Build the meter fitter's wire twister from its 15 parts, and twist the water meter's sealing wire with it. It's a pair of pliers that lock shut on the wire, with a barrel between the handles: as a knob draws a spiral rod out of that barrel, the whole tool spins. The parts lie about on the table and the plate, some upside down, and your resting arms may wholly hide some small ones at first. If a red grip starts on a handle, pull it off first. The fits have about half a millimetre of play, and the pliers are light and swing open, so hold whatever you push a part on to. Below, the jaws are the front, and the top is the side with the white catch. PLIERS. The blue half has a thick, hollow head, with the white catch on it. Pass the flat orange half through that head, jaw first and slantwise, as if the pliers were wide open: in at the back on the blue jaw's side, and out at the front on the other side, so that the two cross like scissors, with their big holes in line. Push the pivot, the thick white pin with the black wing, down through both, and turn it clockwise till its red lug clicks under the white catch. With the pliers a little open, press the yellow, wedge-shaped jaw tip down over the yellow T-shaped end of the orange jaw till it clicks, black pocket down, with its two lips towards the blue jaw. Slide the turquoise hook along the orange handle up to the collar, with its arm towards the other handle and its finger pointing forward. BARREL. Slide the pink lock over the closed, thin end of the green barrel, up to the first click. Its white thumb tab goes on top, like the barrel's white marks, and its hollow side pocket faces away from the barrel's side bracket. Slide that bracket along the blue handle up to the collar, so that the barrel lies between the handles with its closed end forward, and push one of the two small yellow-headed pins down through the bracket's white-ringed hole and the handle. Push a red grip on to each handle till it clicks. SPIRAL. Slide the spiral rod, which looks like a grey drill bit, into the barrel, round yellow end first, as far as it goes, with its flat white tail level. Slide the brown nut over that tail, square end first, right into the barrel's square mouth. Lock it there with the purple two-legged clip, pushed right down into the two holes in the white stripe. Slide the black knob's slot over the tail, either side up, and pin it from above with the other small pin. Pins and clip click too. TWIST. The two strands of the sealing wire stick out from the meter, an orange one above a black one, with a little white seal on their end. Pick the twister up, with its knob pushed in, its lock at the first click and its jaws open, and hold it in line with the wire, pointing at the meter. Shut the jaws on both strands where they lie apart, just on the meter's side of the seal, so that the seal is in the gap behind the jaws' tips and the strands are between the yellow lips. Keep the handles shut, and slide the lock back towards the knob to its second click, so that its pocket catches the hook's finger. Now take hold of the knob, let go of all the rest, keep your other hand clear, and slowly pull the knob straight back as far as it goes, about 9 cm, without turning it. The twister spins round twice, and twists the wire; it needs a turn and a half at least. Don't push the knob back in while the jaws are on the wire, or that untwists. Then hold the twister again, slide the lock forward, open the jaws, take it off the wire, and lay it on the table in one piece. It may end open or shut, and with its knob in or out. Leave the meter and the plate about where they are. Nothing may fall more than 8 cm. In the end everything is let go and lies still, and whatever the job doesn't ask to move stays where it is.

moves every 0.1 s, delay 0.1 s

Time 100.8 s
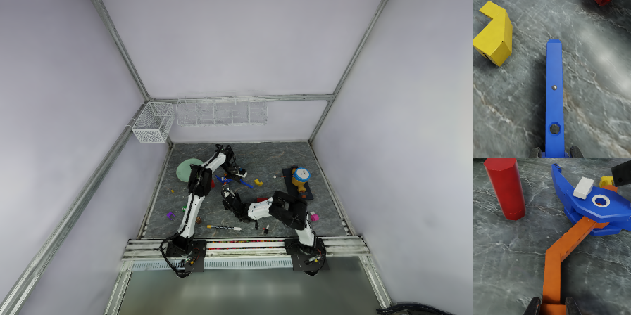C552 R483717348458549576587499549018 L505717369560573467450502414018

R499503500 L501503498
R500502499 L501502498
L501502498
L501502498
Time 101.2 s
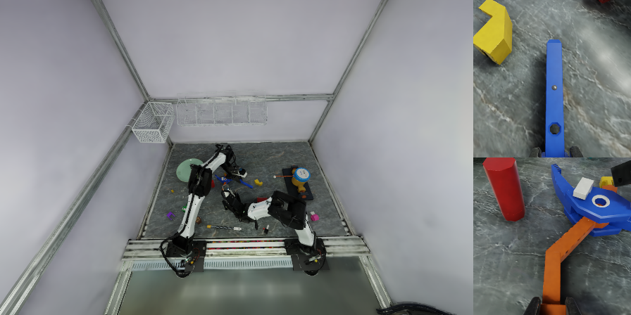C552 R482718348458548577588500548018 L505717369560573467450502414018

L501502498
R500502500 L501502498
L501502498
L501502498
L501502498
L501502498
L501502498
R499501500 L501502499
R499500500500500500490 L500502499
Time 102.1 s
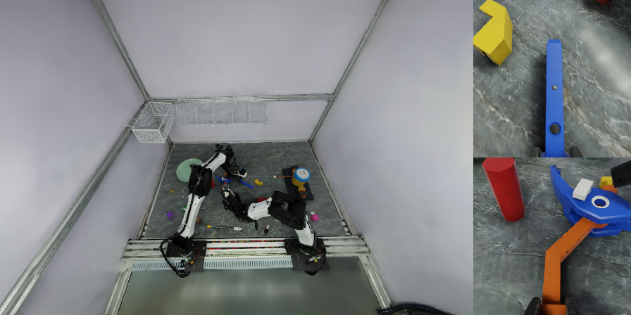C552 R482718348458548577588500548018 L505717369560572466450501413018

R498500500
R499500500
R499500501
hold
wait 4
